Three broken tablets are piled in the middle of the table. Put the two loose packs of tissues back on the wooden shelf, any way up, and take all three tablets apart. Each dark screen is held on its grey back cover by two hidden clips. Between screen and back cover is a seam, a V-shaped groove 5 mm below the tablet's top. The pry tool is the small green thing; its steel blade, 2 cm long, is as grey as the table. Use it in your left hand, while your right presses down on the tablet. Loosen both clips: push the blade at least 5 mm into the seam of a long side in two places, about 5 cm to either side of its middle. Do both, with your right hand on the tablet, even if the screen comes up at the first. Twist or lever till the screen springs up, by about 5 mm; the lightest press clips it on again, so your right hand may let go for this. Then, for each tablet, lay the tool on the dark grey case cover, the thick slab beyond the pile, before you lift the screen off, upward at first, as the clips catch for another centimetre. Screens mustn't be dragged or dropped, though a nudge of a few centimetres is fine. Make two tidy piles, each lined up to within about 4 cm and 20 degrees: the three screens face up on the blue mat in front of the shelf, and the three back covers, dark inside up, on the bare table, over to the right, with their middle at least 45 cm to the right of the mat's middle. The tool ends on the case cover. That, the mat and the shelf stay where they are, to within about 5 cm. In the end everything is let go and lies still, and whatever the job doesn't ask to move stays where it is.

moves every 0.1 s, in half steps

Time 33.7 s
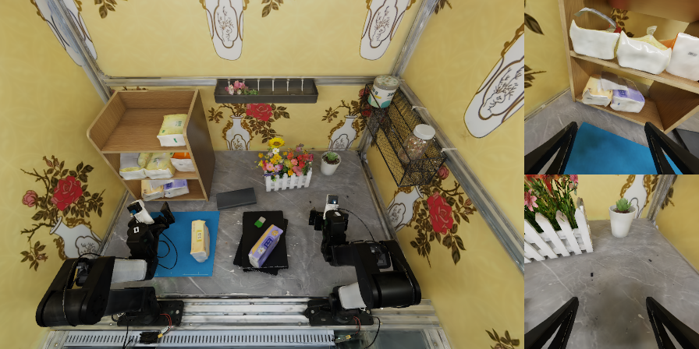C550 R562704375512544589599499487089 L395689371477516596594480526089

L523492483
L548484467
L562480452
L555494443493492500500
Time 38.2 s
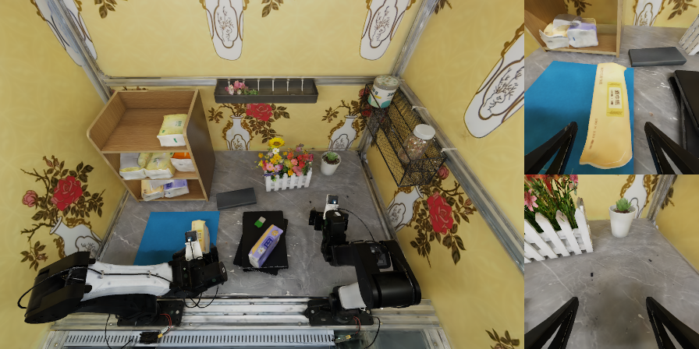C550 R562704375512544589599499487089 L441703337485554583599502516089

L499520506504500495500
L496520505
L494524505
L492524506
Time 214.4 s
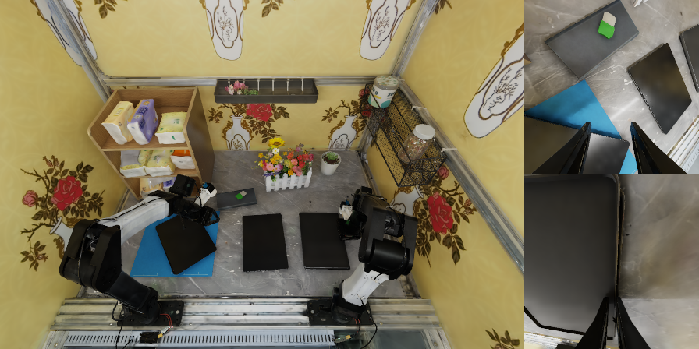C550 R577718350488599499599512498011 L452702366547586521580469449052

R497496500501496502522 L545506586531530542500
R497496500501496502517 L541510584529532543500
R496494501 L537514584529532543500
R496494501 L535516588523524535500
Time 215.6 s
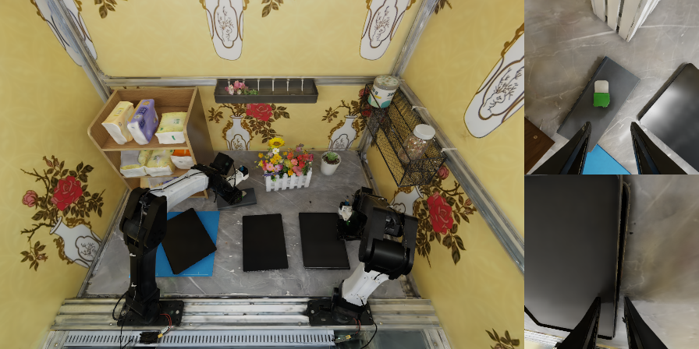C550 R576718349487599498599513499029 L471704391531592524570495428052

R502496503 L503518545508498507500
R501496504 L502516543509498506500
R501496504 L502516543509498506500
R502496503 L503516545509498506500
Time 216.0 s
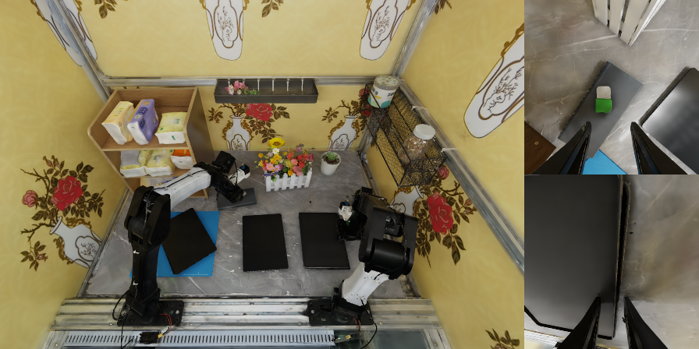C550 R576718349487599498599513499029 L472705393531592524570496428052

R502496503 L504516546509498506500
R502496503 L502516540509498506500
R501496504 L498516534509498506500
R501496504 L496516528506498505500
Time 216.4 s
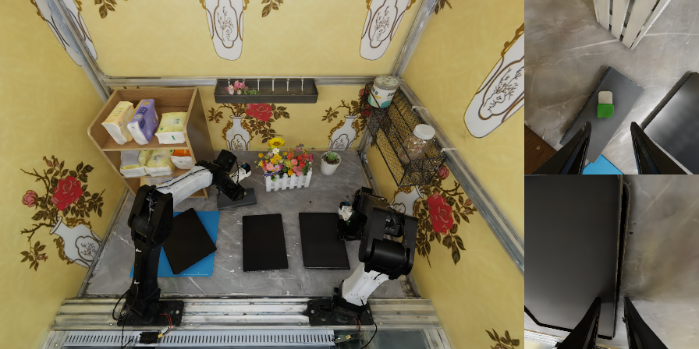C550 R576718349487599498599513499029 L473705395531592524570496428052

R502496503 L497516530508498504500
R502498503 L497514530508498504500
L497514530509498506500
L496512528508498504500
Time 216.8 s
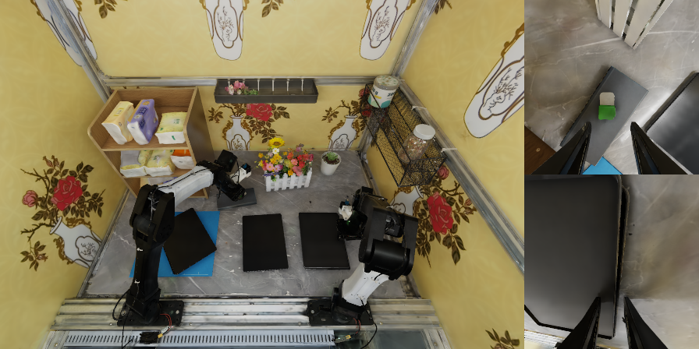C550 R577718350487599499599513499029 L473707397529593525570497429052

L497504522507500502500
L499498516506500501500
L503494510
L501498504
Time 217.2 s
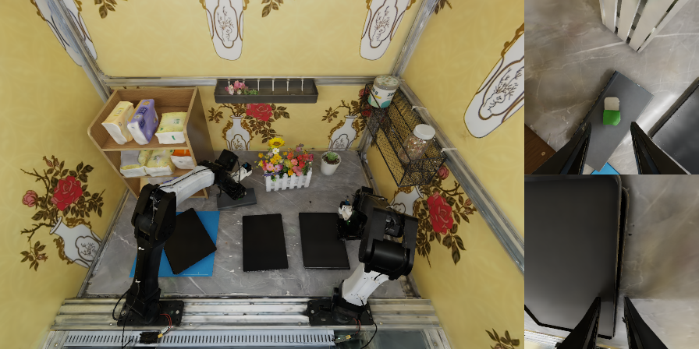C550 R577718350487599499599513499029 L473707399528592527570500428052

hold
L499504498
L499504496
L499504496
L500502497
L500502497
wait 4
R493470500501498502540 L501512494500502500500
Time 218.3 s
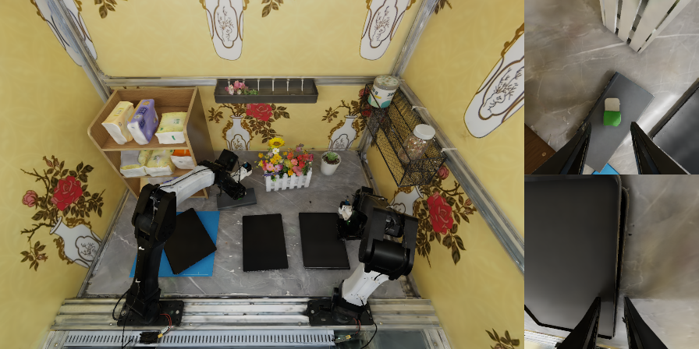C550 R577717350487599499599513499039 L473707399528592528570500428052

R487442499501496502540 L501524492499504498500
R484426499501496502540 L501532492
R468440494504482505520 L501536492
R451466484502468509510 L504534495
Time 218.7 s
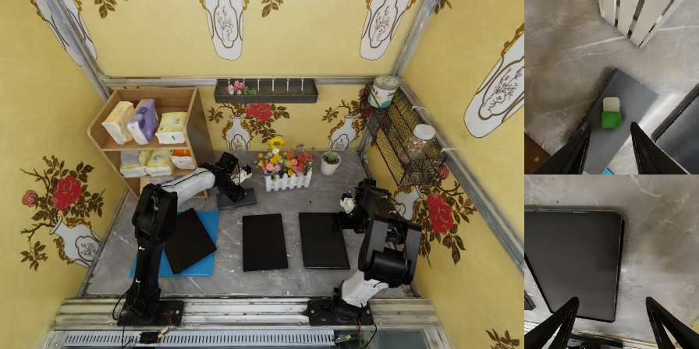C550 R576707352488599504599512503088 L473710398528592527569500428052

R435488478501456512500 L505534496
R429498480505450514500 L505534496
R424502481507446512500 L504526499
R421508481509446513500 L504516499
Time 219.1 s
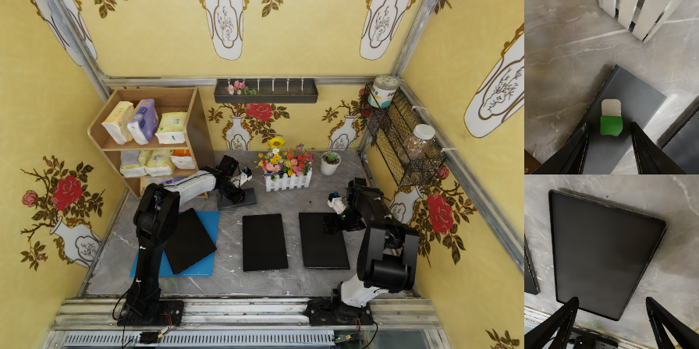C550 R568705352484599504596514523088 L473714398528592527569500428052

R422508485511446512500 L503510498
R425508488512446513500 L504510495
R426506494514446512500 L502510493
R426508494515446514500 L502510493
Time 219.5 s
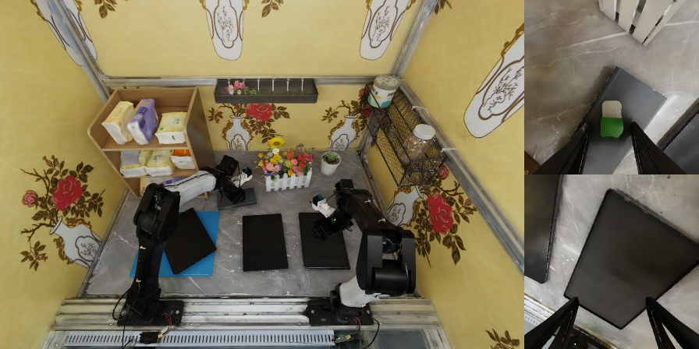C550 R555705350478598504585517551088 L473714399529592528569500428052

R425508493515446514500 L500510493497504500460
R427508492515446514500 L498510491497504500460
R425506493515446514500 L495510494497502502467
R425506493515446514500 L496510491497500502473
